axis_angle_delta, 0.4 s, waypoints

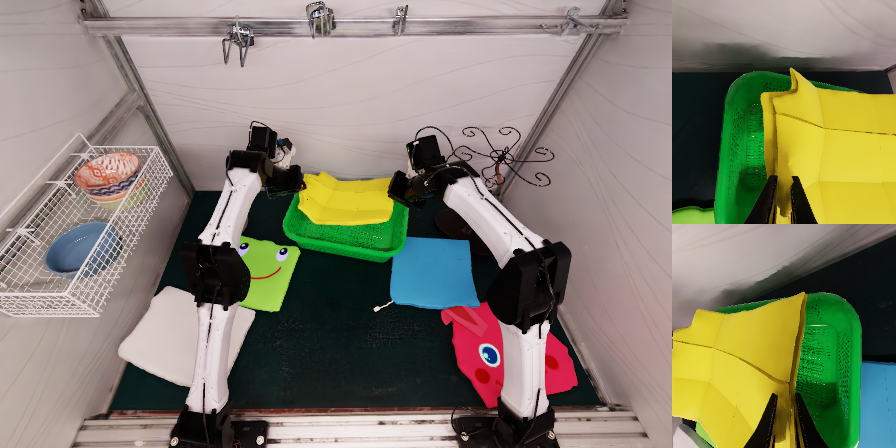R 535 -110 209, 57 28 -77, -18 -88 -45, 15. L 582 152 203, 49 -48 -73, -23 -88 42, 9. Camera -58 60 793, 64 -1 -77, -1 -100 0

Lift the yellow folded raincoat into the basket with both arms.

right position: 1.0 0.4 -6.0; rotation: 0.30 0.95 -0.02 3.4; gripper: 0.0
left position: 0.5 -0.5 -6.1; rotation: 0.20 0.98 0.01 4.4; gripper: 0.0
